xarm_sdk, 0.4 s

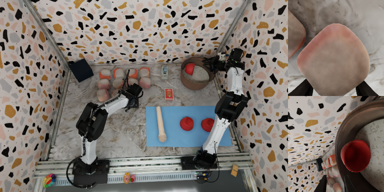R 576 -405 200, 66 57 -50, -31 -40 -86, 27. L 379 85 32, 34 2 -94, 0 -100 -2, 61. Camera -89 21 978, 49 -3 -87, -4 -100 1
right.set_servo_cartesian([576.5, -405.1, 200.4, -120.1, -4.7, -46.5])
right.set_gripper_position(245)
left.set_servo_cartesian([379.0, 84.9, 31.7, -178.6, -20.1, -0.3])
left.set_gripper_position(555)

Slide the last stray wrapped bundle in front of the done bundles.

right.set_servo_cartesian([576.5, -405.1, 200.2, -120.1, -4.6, -46.5])
right.set_gripper_position(243)
left.set_servo_cartesian([410.0, 79.9, 28.6, -179.6, -19.8, -0.8])
left.set_gripper_position(546)
